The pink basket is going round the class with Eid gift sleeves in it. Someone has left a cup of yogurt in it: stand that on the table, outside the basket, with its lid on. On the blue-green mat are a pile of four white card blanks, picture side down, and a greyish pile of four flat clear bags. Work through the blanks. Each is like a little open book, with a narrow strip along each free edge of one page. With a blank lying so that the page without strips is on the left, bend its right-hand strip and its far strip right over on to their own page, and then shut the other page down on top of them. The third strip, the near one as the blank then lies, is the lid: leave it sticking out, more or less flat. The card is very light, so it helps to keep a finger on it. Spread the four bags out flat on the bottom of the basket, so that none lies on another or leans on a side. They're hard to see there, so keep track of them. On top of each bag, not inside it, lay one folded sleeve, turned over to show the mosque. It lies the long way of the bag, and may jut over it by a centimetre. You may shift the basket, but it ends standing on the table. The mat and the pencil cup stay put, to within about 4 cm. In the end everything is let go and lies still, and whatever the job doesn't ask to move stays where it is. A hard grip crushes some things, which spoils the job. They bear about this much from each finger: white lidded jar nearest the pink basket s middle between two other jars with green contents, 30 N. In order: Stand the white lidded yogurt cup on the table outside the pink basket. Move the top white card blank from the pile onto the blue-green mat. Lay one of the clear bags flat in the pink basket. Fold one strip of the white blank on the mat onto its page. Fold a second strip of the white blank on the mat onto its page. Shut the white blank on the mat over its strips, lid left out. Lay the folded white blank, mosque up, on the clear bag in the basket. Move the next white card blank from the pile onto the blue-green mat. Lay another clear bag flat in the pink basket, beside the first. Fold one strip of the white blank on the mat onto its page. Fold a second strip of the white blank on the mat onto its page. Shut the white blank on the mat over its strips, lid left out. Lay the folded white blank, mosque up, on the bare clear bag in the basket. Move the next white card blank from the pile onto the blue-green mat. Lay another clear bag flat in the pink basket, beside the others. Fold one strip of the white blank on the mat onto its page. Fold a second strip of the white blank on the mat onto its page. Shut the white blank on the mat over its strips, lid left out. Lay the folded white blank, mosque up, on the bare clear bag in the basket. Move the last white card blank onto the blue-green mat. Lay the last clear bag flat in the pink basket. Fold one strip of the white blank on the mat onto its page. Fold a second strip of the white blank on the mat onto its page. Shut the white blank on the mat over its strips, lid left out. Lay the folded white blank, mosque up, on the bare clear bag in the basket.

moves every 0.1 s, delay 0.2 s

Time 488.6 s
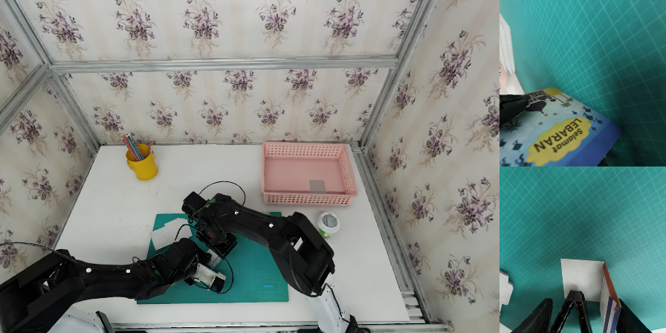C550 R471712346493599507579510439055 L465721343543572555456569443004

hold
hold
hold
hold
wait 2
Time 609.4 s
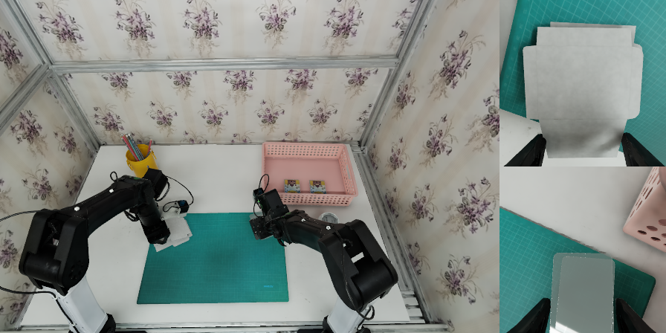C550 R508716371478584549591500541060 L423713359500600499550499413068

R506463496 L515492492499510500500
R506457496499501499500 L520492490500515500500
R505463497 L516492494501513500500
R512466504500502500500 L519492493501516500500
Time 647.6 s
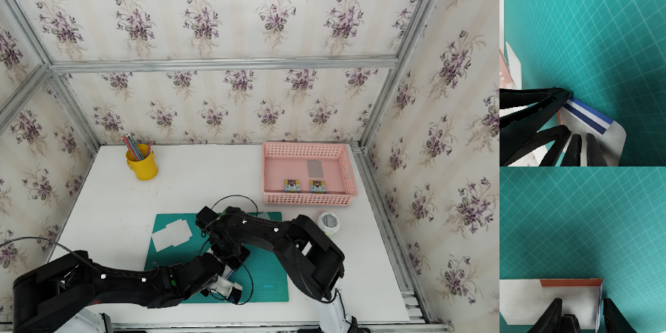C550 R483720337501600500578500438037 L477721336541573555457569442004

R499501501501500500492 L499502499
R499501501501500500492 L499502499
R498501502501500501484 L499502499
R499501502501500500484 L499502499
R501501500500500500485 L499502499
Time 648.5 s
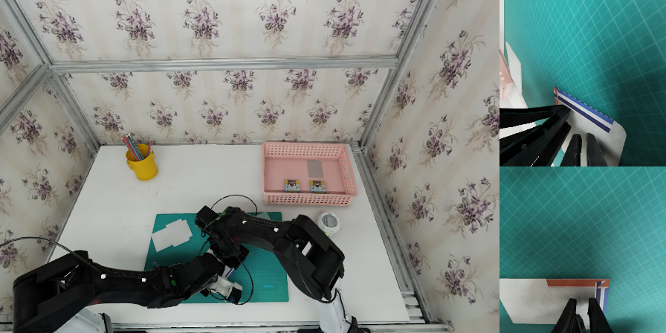C550 R482720338499600501578502438010 L477721336541573555457569442004

R503501498 L498502499
R503501498 L499502499
R502501498 L499502499
R502491499 L497493496
R501481499 L495484494
R500474499 L493475491
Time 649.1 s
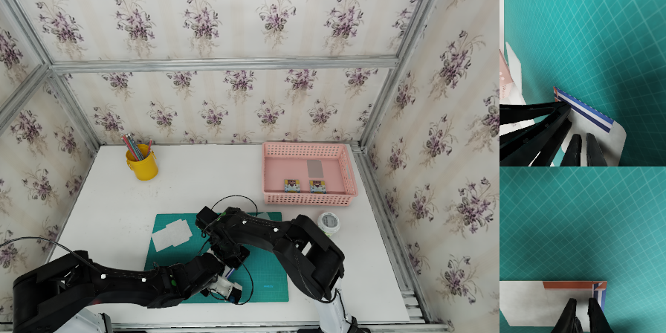C550 R483720338500600501578501438010 L477721336541573555457569442004

R498468501 L494467490
R499472501503499505523 L491462499502501496500
R501478498505499507523 L488459510503501494500
R503484497506498508536 L486464517504502493500
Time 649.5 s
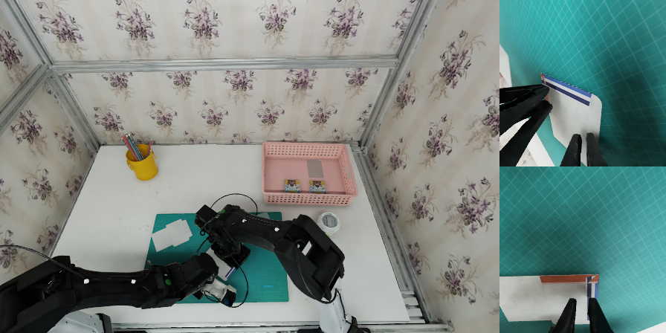C550 R483718337502600499578498438015 L471719332535578552452563438003

R502490498506498508524 L487472518504503493500
R498493501506498509512 L492480513504506494500
R495493503506498509500 L496484509504507494500
R493490505506498508500 L503484506505507494500
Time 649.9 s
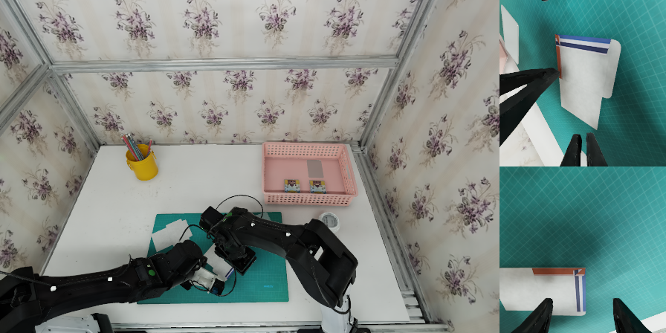C550 R487716335499600502578502438055 L462713338534578553456563436003

R492488506505498507500 L510486505506507493500
R492488506504498506500 L515488505506506493500
R493489505504498505500 L515490507507505493500
R494489504503498505500 L516491509507504492500
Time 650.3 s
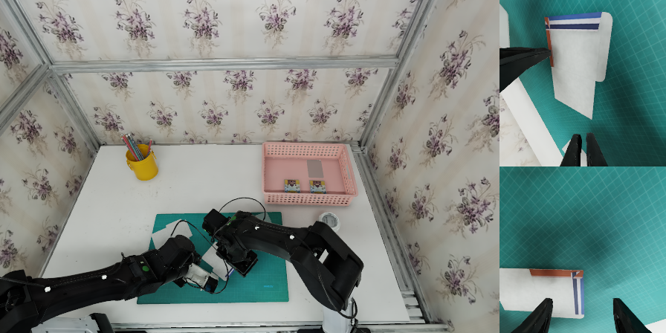C550 R487716335496600504578505438055 L459714338533579551454561436003

R495490503503499504500 L516491510507504492500
R497494502 L517490511507504492500
R499498500 L518488511508504491500
L517486510508504491500
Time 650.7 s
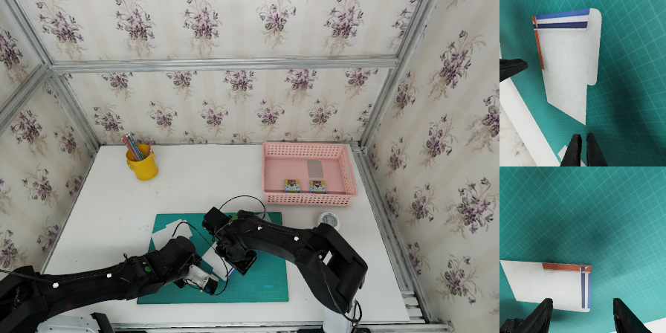C550 R485714336492599507579510439055 L458717339533580550453560435003

L516483508508503491500
L516481508508503491500
L516481508507503492500
L515482507507503492500
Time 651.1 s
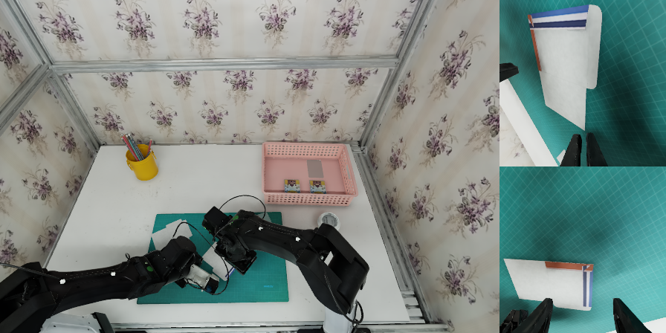C550 R485713336492599508579511439055 L459718339534580550453560436003

L515482507507503492500
L514483507507503493500
L512485505506503494500
L509488503504502495500
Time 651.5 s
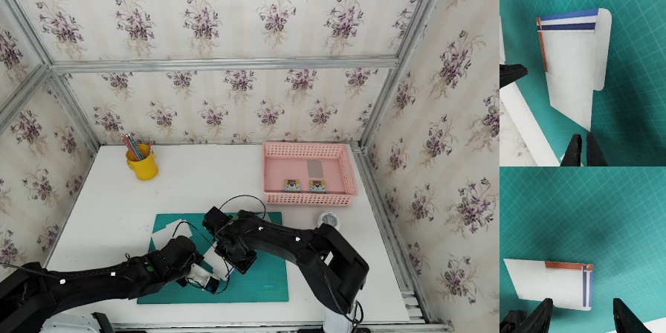C550 R485714336492599507579511439055 L460717340536578552454563437003

L505493502502501497500
L502498500
hold
hold
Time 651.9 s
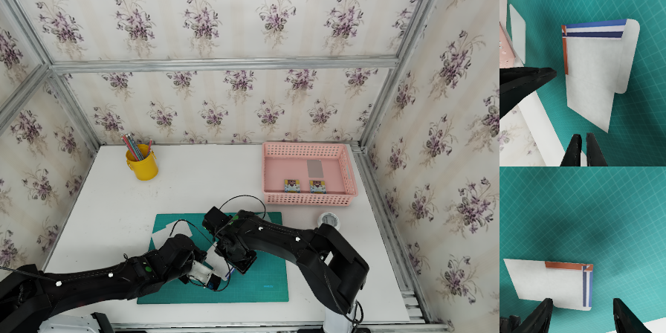C550 R485714336492599507579511439055 L463713342540574554456568441003

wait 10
R498506502 L501508501
R496512504 L503513502
R496512504 L503513503
R496515504 L504511504
R497515504 L506506506502500498500
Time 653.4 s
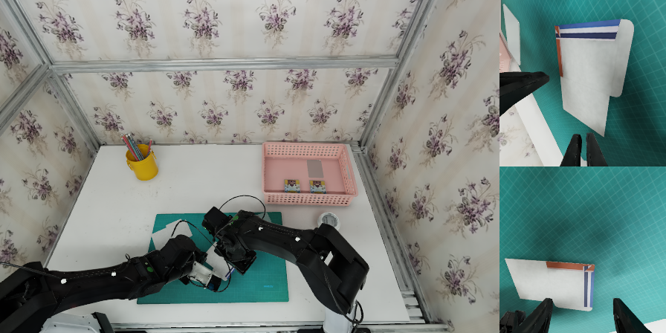C550 R485714336491599508579512439055 L462716341539575553455566440003

R497515504 L507505507503500497500
R498513503 L506505506502499498500
R498514503499499499500 L505503505502499498500
R498514504 L505502506502499498500
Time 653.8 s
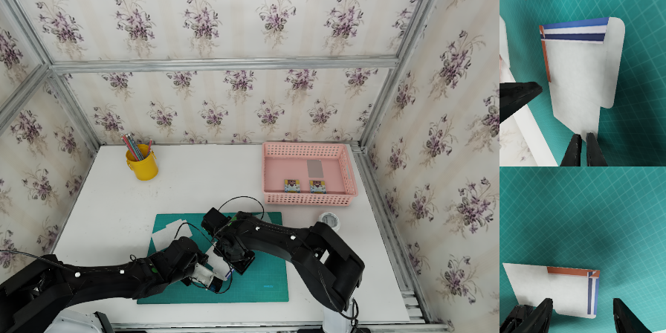C550 R484716337491599508579512439055 L463720342539576553455566440003

R498514503 L504501506
R498513503 L503503505
R498512503 L503504504
R499511502 L502504504
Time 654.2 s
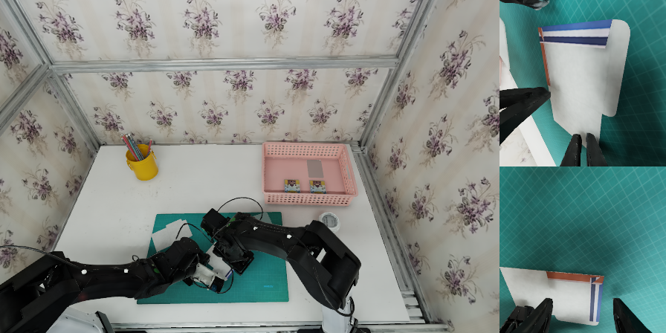C550 R483718337491599508579512439055 L464721342540575553455567440003

R500510502 L501504503
R500509501 L500504502
R500508501 L499504502
R501508501 L499504501
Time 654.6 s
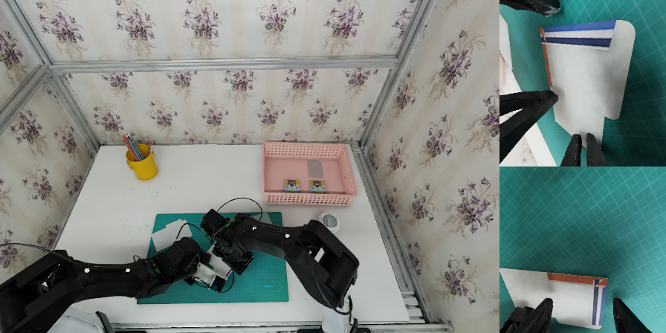C550 R483719338491599508579512439055 L465721343541574554456568441003

R501508501 L499504502
R501507501 L499504501
R500504501 L498503501
R500503501 L498503500
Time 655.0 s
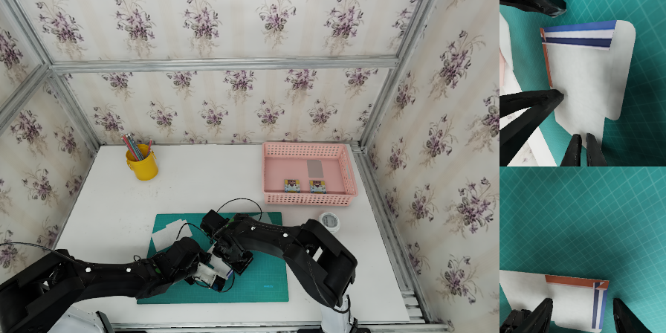C550 R483720338492599508579511440055 L465721343541573554456568441003

R500503500 L498503500
R500503500 L498503500
R497503504 L498503500
R494502508 L498503500
R491502511499501500500 L498503500
R490501514 L498503500
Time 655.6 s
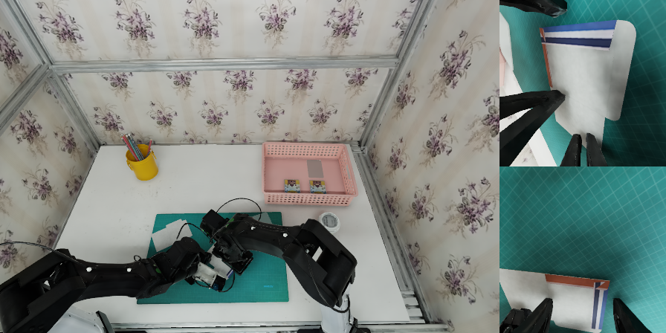C550 R483720338492599507580510440055 L465721344541573554456568441003

R489496514 L498503500
R488490515503501503500 L498503500
R488485515505501504500 L498503500
R488480515505501504500 L497503500
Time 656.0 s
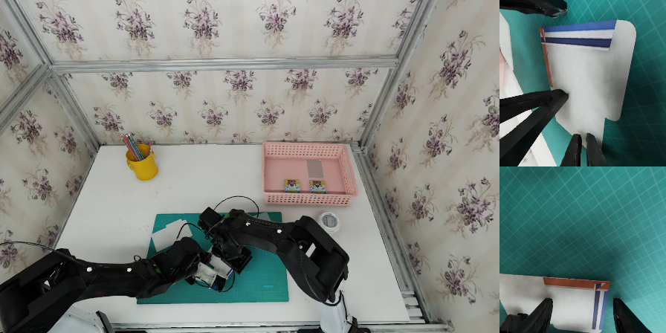C550 R482721338496600502580505440055 L465721344541573554456568441003

R486473516504501504500 L498503500
R481466519505501504500 L498503500
R476465523505501505500 L498503499
R472466526506501506500 L498503499
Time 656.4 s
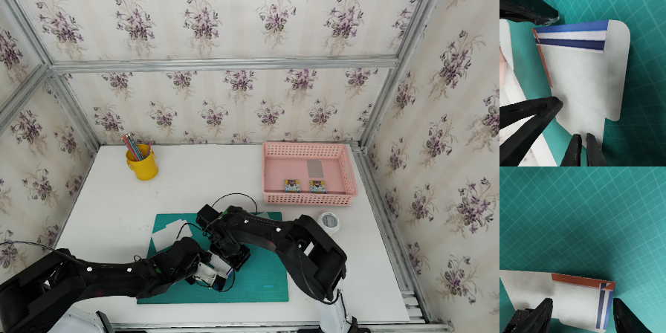C550 R481718339497600502580503440055 L465721344541573555457568441003

R472476525506501506500 L498503498
R474486523507501507500 L498503498
R483494517505502505500 L498503498
R493497509502502501500 L499503498
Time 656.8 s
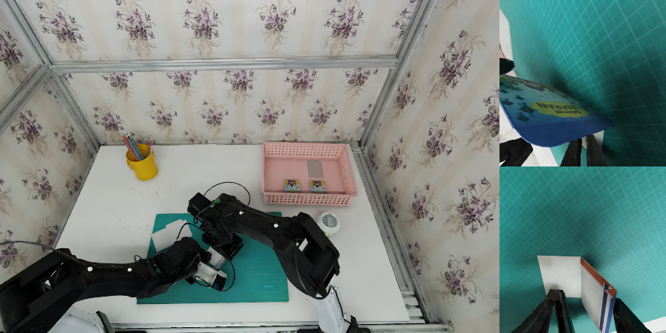C550 R475711344495600504580507440055 L465721344541573555457569441003

R494497507 L499503498
R495496507503502502500 L499503498
R497496505503502502500 L499503498
R498495505502502502500 L499502498
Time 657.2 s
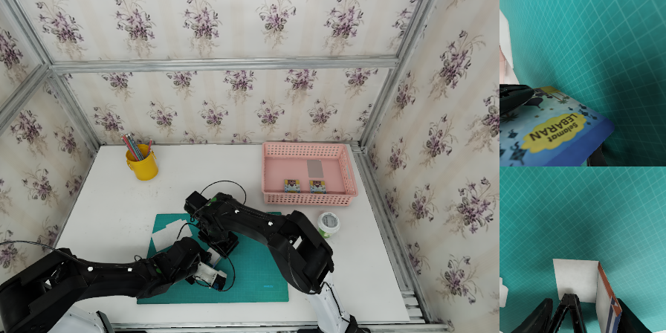C550 R472713346493600505580508440055 L465721344541573555457569441003

R500495503 L499502498
R501495502 L499502498
R501495502 L499502498
R501495502 L499502498
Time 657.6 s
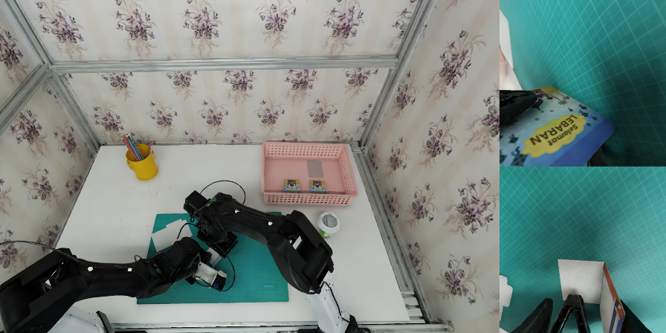C550 R471713347492600506580510440055 L465721344541573555457569441003

R501495502 L499502498
R501495502 L499501499
R501495502
R501495501
R501495501
R500496500 L500501499
R500496500 L500501498
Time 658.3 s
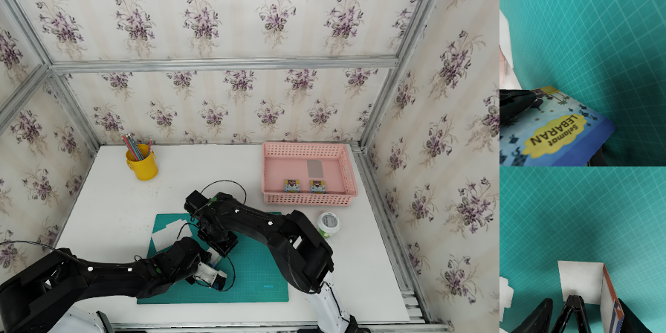C550 R472713347492600506579510439055 L465721344540573555457569441003

R500496501 L500501499
R500496501 L499501499
R500496501
R499496501 L500501498
R499496501 L500501498
R499496501
R499497501
R499498500
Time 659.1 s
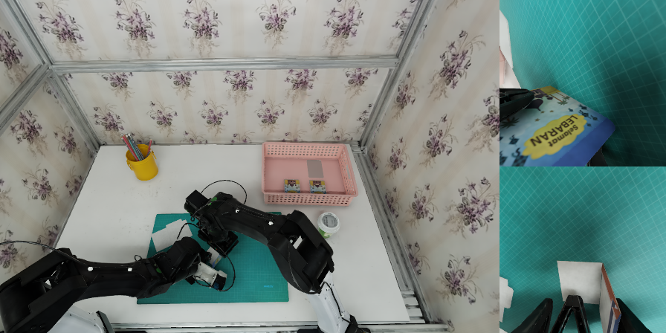C550 R472713347492600506579510439055 L465721344540573555457568441003

hold
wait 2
R499500501 L499493499
R498500502501499500500 L499484499
R498501503 L498476499
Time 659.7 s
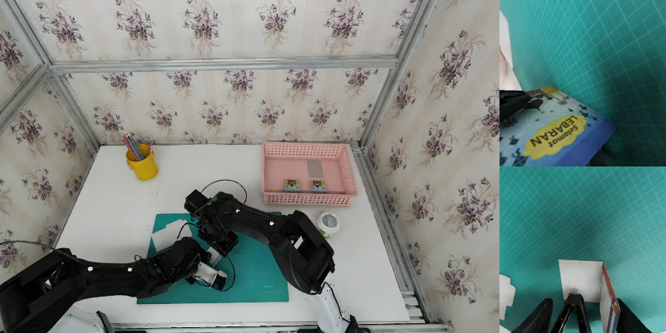C550 R472712348492599506579510439055 L465721344540573555457568441003

R498502503 L498469502
R498504503500498499500 L487467511502495498513
R498505503 L478465520502491496513
R498508502499498499500 L470466526502488495507
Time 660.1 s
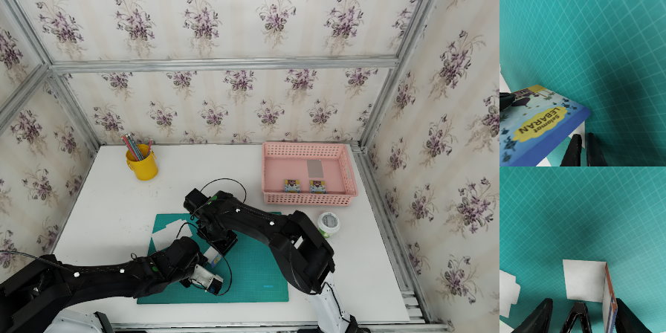C550 R471711348491599508579512439055 L462720339537580548452561436006

R498511502498498498500 L468468526502488495515
R498513503498498497500 L468470525502489496515
R496514504498498497500 L467470525502489496508
R498518502497498497500 L479471523504493496500
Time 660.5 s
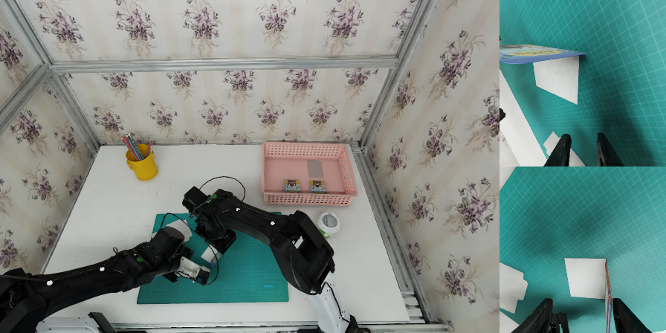C550 R470709349490599509579514440055 L449717342530584545461554426026

R499522501497498496500 L478471523505494497514
R498523502496499496500 L475472524505494497514
R496522503497499496500 L466470528504491498508
R497521503497499496500 L476471527507494498500
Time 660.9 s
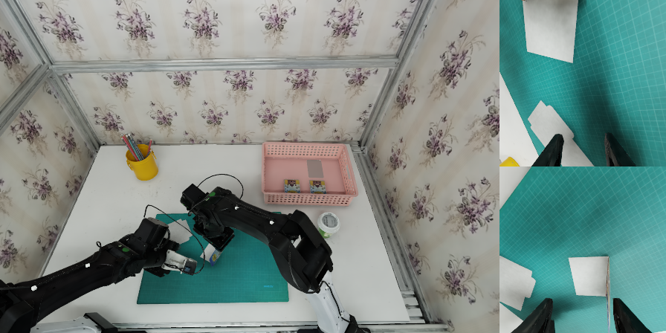C550 R468709351489599510579515440055 L438716343526588540470547417040

R498522501497499496500 L476471527507495499515
R498524501497499496500 L471473526506494500515
R497525502497499496500 L462472529505491500508
R498524501497499496500 L471475527506494501500
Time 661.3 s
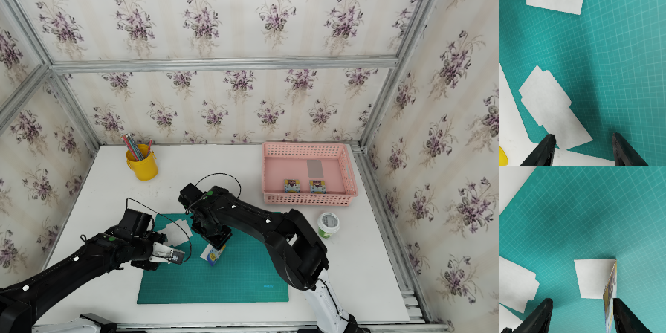C550 R466709352489599510579515440055 L428713346522590537480541411054

R498524501497499497500 L471478525504495502515
R499525500497499497500 L467480524503495502515
R498526501497499497500 L459478527503493502508
R498526501498499497500 L466479526505495503500
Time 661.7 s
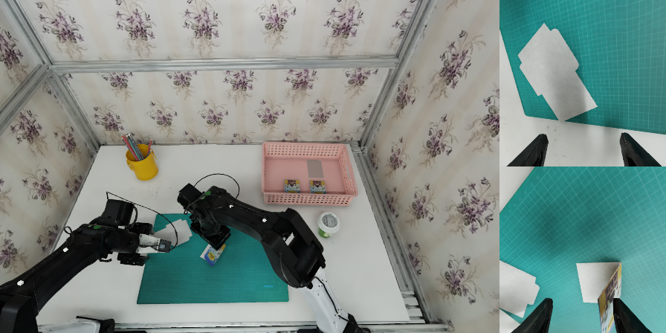C550 R466711353489599509579514440055 L418710349519592533490535407069

R497525501498499497500 L471480524505497503514
R498523501498499498500 L474481522505498504514
R498523501498499498500 L473482523505497504508
R498523501498499498500 L474483522506497504500
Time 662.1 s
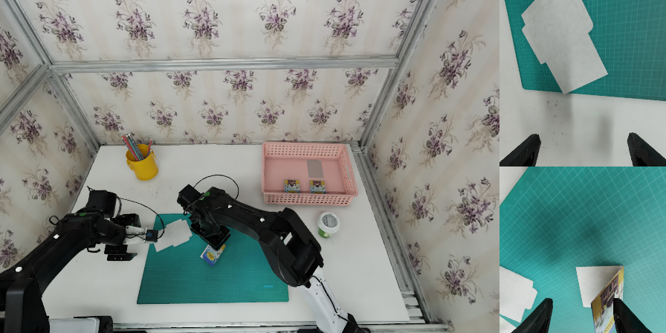C550 R465713353490599509579513440055 L408708352517594529498530405083

R499523500498499497500 L478484521507498504500
R499523500497499497500 L480484521507499504500
R499522500498499497500 L482484521508499505500
R499522500498499497500 L483484522508499505500
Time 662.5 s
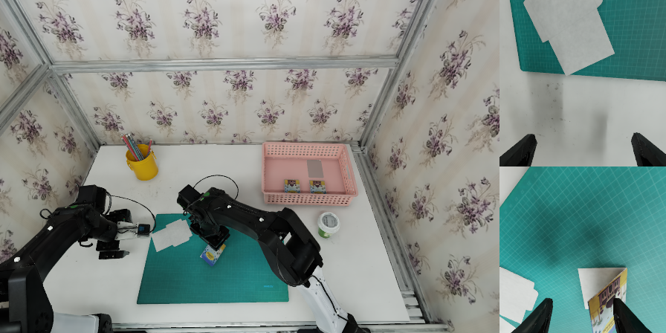C550 R465714354490599509579514440055 L402707353515595526504526403086

R500521499498499497500 L483485521508499505500
R500523499498499497500 L485485521509500505500
R499526500498499497500 L487486520509501505500
R500526499498499497500 L490486520510501505500
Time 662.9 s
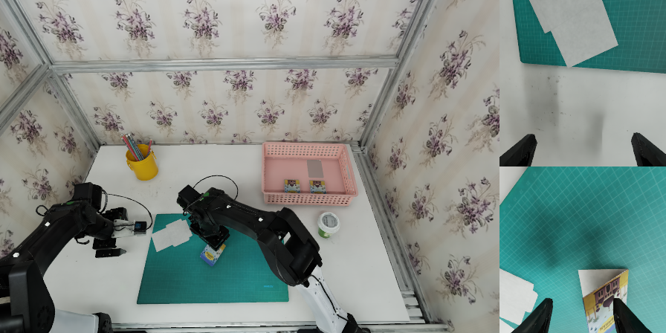C550 R465714354490599509579513440055 L399706353515596524506524403086

R500525499497499497500 L490486520510501505500
R501523498497499497500 L490486521510501505500
R501523498497499497500 L490486521510501505500
R501523498497499497500 L491487519510501505500
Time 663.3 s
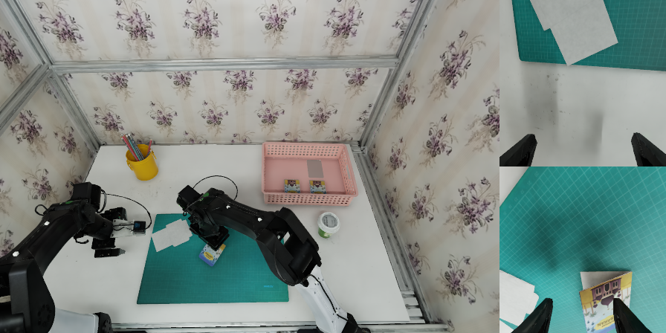C550 R464715354489599509579514440055 L399706353515596524506523403086

R501522498497499497500 L492492514507500504500
R502519498498499497500 L494495508505500504500
R501512498 L496496504503500503500
R501504498 L497497502
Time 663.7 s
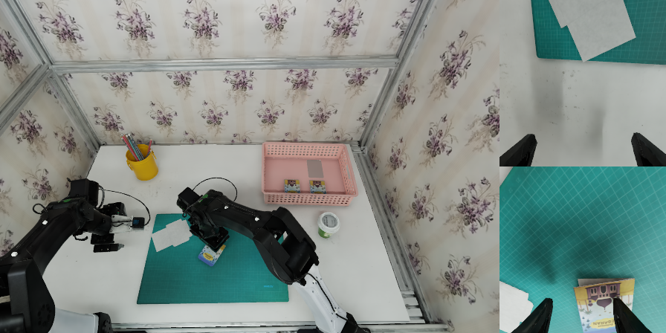C550 R464719354491599508579512440055 L397704357513595530504529405086

R501504498 L499497500
R501504498 L500498499
R501503498
R502503499
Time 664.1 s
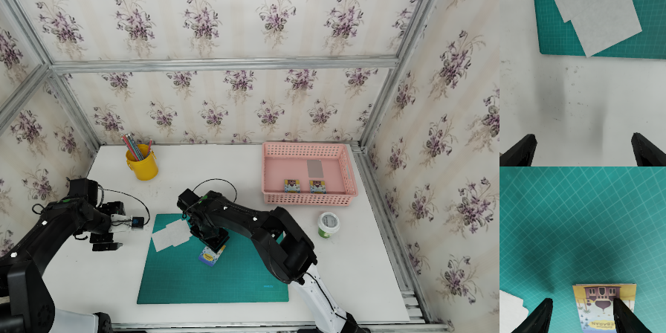C550 R464720354492599507580511440055 L396703358511594531503531405086

R502503499
R502503499
R502491498
R502479498
R502469499
R502459499
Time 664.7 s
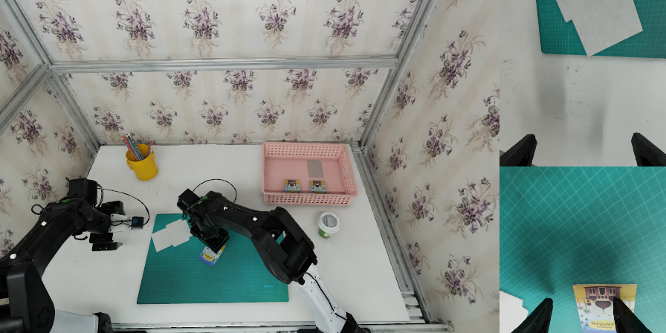C550 R464720354492599507580511441055 L396703358511594532503532405086

R502461497504499497500
R504466494508498493500
R508475490513498489507
R507477487517497487507
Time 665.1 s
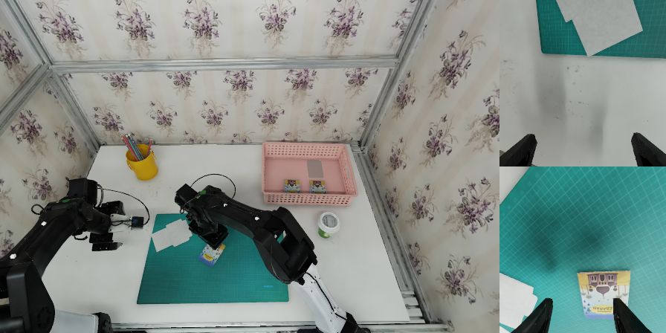C550 R465715354494600508580509441055 L396703358511594532503532405086

R507479489520497486509
R511480491521499486505
R512479495521500487507
R512478497520501488505
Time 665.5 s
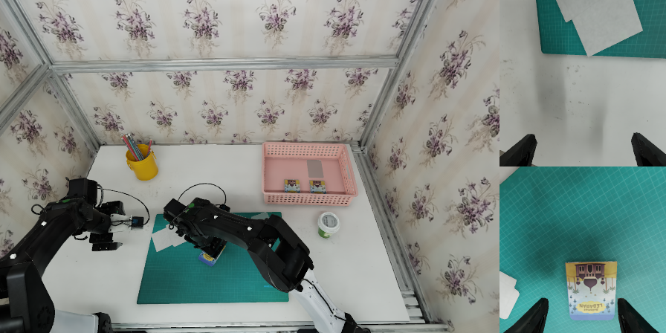C550 R465715349508598520585504448065 L396703358511594532503532405086

R510476499518501491500
R509477499517501491500
R511480498516501491500
R510482497516501491500
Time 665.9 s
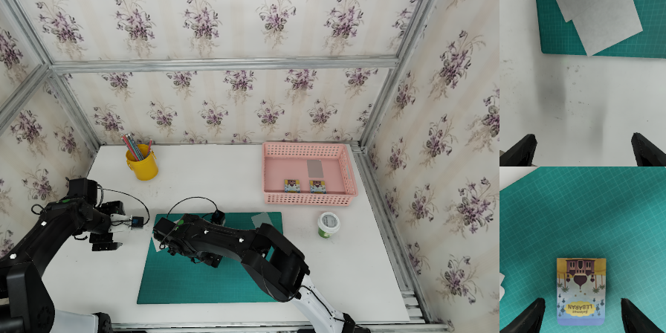C550 R467715346519592535587500452070 L396703358511594532503532405086

R510484497513501492500
R508484499509502495500
R508485502506502497500
R508487502504503498500
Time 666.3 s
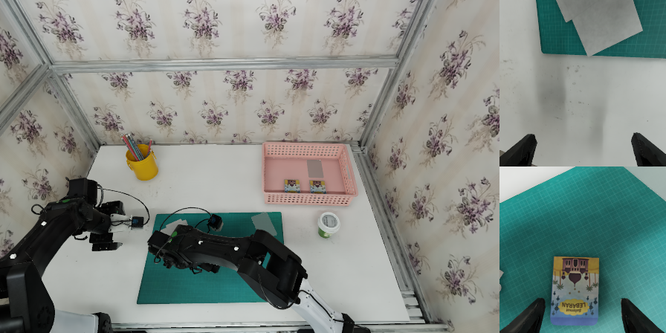C550 R468714345525585546588499453070 L396703358511594532503532405086

R507488501503502498500
R507488501503502499500
R505489501503502499500
R502490500
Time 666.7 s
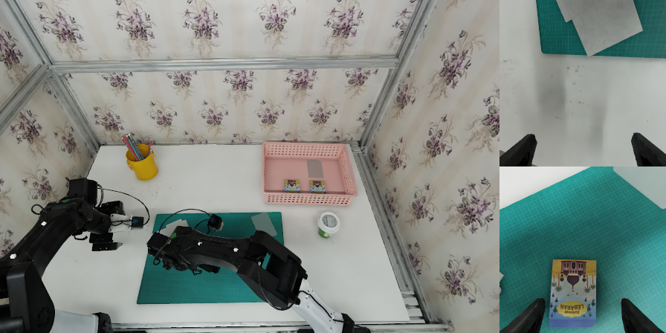C550 R469713345527584548588498453070 L396703358511594532503532405086

R500491500
R498492500
R496493500
R495493500500499503500
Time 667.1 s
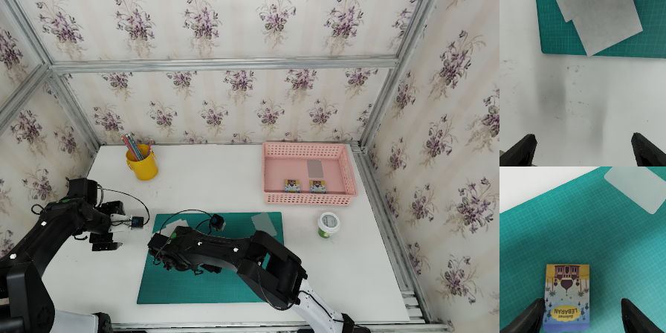C550 R471713345530582548587497451070 L396703358511594532503532405086

R496495500
R496497500
R497499500
R498501500
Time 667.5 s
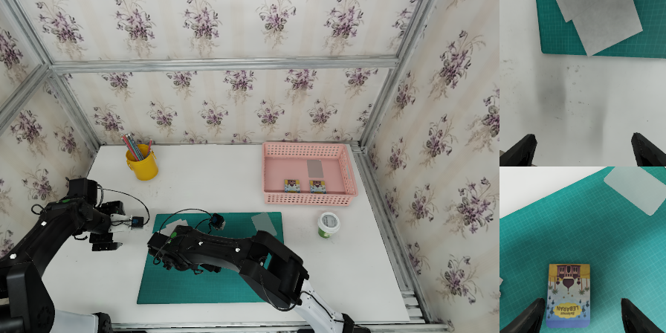C550 R470711345529582549587499451070 L396703358511594532503532405086

R498502500
R499502500
R499502500
R499502500
R499502500
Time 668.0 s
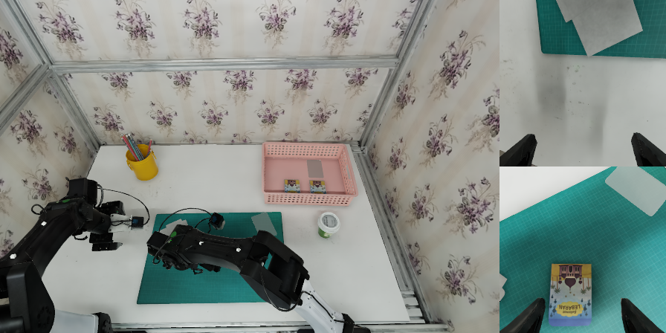C550 R470710345528582549587499451070 L396703358511594532503532405086

R499502500
hold
hold
hold
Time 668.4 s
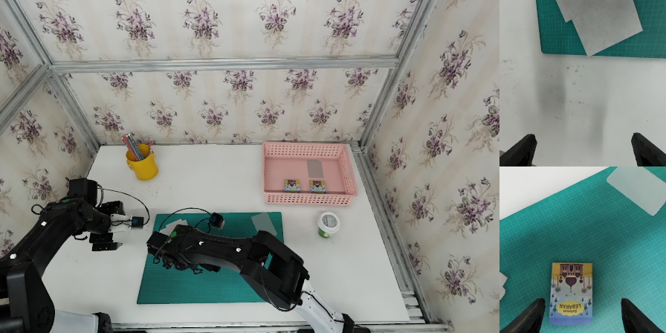C550 R469710345528583549587499452070 L396703358511594532503532405086

hold
R498509501
R495515502
R496515502
R496520502
R496524501
R497526501499500497500
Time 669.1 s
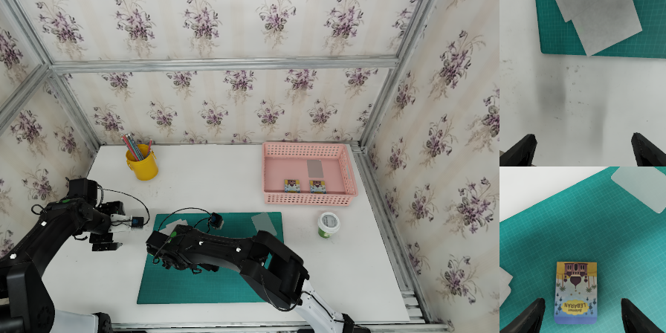C550 R468711346526583550587502452070 L396703358511594532503532405086

R498524501499500497500
R498522501
R498521500
R499520500499500497500
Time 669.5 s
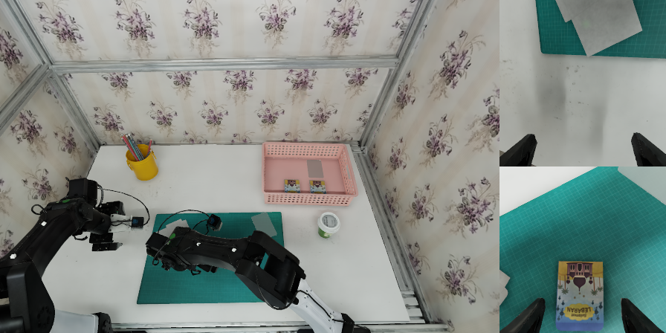C550 R467714346526583550587502452070 L396703358511594532503532405086

R499520500499500497500
R499519500499500497500
R500517500499500497500
R501516500499500497500
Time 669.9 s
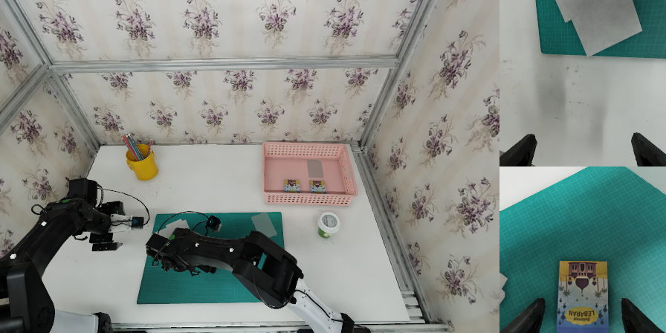C550 R466717347526583550587502452070 L396703358511594532503532405086

R502514499499500497500
R502514499499500497500
R503514499499500496500
R503514499499500496500
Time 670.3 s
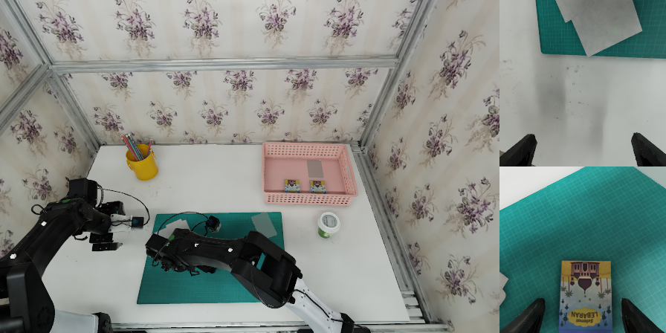C550 R465717347525583550587503452070 L396703358511594532503532405086

R503512499499500497500
R502507499
hold
hold
